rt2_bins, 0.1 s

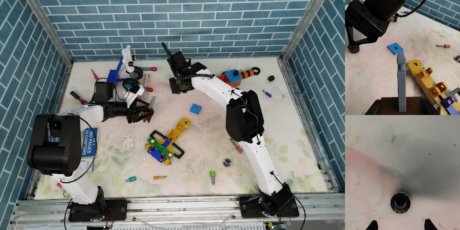R 510 -3 60, 48 12 -87, 23 -97 0, 51. L 360 126 114, 21 -91 -37, -90 -32 29, 48. Camera -100 31 833, 51 0 -86, -2 -100 -1

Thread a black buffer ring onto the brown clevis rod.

0 128 128 128 128 128 128 114 128 128 128 128 126 127 161
